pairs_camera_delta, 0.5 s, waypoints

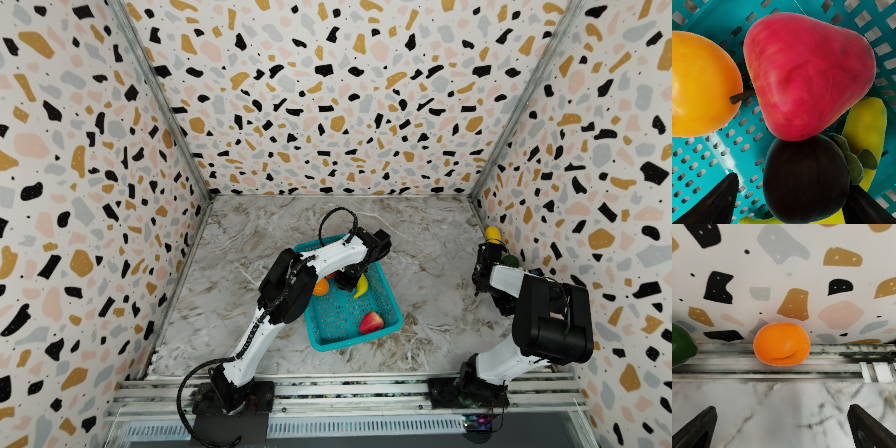R 549 223 857, 78 40 49, 2 76 -66, 94. L 31 177 917, -23 48 85, 44 -73 53, 71. Camera 857, 2 -64 -76

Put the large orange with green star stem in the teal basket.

R: position x=+14 y=+4 z=+8 rotation rx=+0.1 ry=-0.1 rz=-0.1 | L: position x=+0 y=-12 z=-14 rotation rx=+0.5 ry=+0.5 rz=-0.3 grip=+1
